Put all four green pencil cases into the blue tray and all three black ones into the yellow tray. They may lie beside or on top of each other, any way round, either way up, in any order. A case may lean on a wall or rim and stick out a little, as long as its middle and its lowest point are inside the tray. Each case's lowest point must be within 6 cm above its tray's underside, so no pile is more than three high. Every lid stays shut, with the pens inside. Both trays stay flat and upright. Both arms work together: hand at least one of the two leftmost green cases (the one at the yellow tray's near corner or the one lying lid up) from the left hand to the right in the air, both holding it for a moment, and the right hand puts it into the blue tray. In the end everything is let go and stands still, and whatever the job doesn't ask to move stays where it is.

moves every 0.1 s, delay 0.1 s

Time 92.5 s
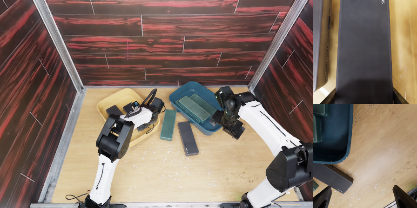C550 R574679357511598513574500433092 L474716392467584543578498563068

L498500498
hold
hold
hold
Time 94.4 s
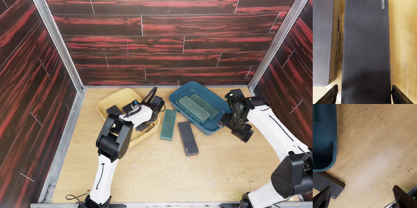C550 R585680355514598514573499431092 L473711391464585540577502564077

R516499510506494496500 L507434499504509500500
R508499509504495497500 L512438496504510500500
R503498509504497498500 L523449490503511501500
R502499508503498498500 L532457486502511501500
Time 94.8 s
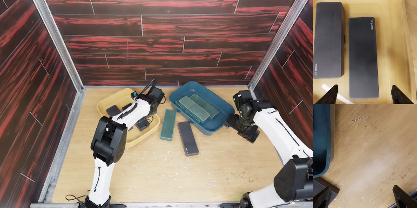C550 R590680355515597517575500434092 L473697392467583544580500561077

R502499508503498498500 L543467483503512501500
R502499507503499498500 L546473482503511501500
R501499506 L543481482504510501500
R501500504 L541484484505509501500
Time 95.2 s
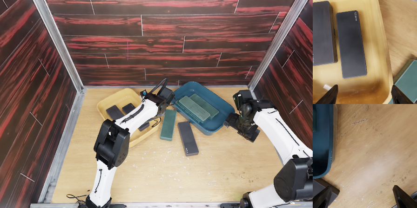C550 R590680356516597519576500435092 L486690387472583548587501550077

L541490486505508501500
L542492487505507501500
L543495488505507501500
L543499487505507502500
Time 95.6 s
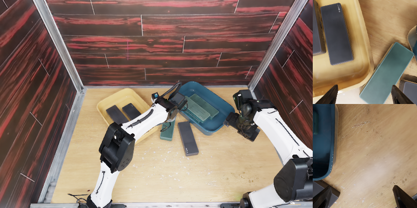C550 R591680357516597520576501435092 L498688382476582552591500542077

L542501486504507502500
L543500486505507502500
L543499487505507501500
L543499487505507501500
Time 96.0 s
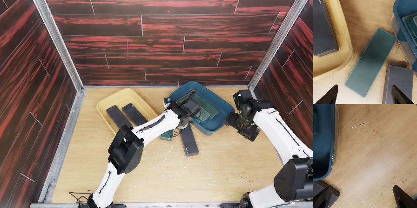C550 R591680357517597520576501435092 L512691378480581555594500534077

L542501487505507501500
L539503487504506501500
L528502490504505502500
L523503493504504502500
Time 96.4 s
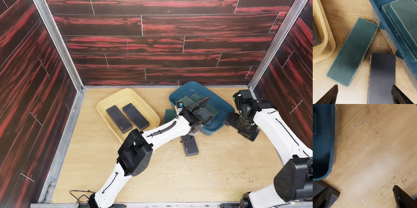C550 R591680357517597520576501435092 L526693373485580558597499526077

L519503495504503501500
L520503496504503501500
L520502495504503500500
L518500496504503500500
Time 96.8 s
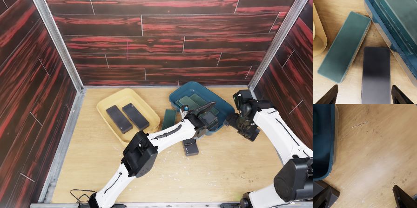C550 R591680357517597520576501435092 L531696371486579559597501522077

L515499497504503499500
L514499499504503499500
L514500500504503499500
L514502499504503500500
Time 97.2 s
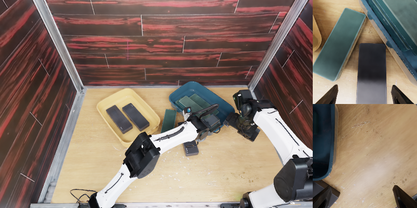C550 R591680357517597520576501435092 L533697370487579560598500521077

L514504498504503500500
L513502498504503500500
L510499499504502500500
L508498499503502501500
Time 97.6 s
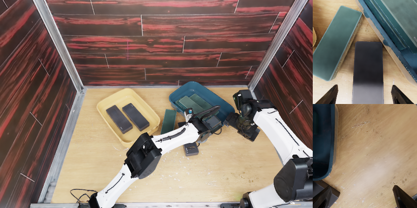C550 R591680357517597520576501435092 L536699370488579560598499520077

L506499500503502501500
L506499500503502501500
L506498500503502501500
L505498499502502501500
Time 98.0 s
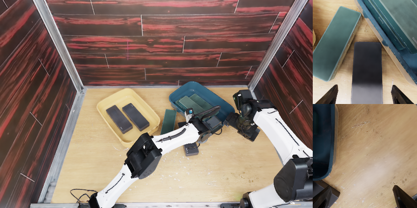C550 R591680357517597520576501435092 L536699370489578561598499519077

L504499499
L503498501
L502497502
L501497502
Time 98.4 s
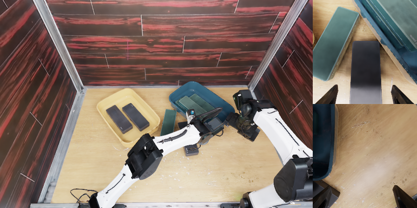C550 R591680357517597520576501435092 L537699369489577562598500518077

hold
hold
hold
L500510500500499500512
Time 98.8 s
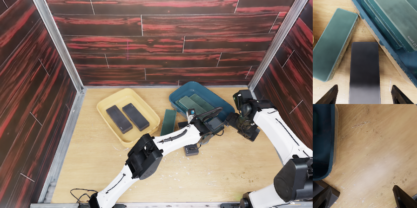C550 R591680357517597520576501435092 L538698370489577563598500517077

L501521500500500500512
L501532500500500500506
L499538499
L500536499
